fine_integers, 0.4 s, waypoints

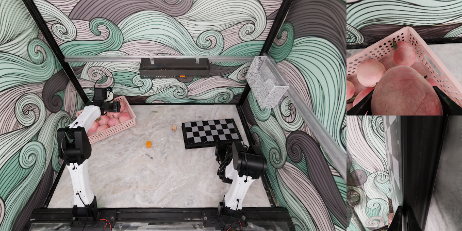R 378 -334 43, 94 10 -32, -31 -3 -95, 6. L 597 313 141, 69 -1 -72, -3 -100 -2, 71. Camera -124 -68 902, 65 0 -76, 0 -100 0
37768,-33400,4340,-14981,13554,-9753,620,59707,31288,14102,-29106,555,-11630,7128

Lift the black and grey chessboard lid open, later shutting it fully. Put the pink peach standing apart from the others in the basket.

37743,-33396,4340,-14971,13570,-9639,44,60903,30283,9902,-29240,1057,-11996,8586
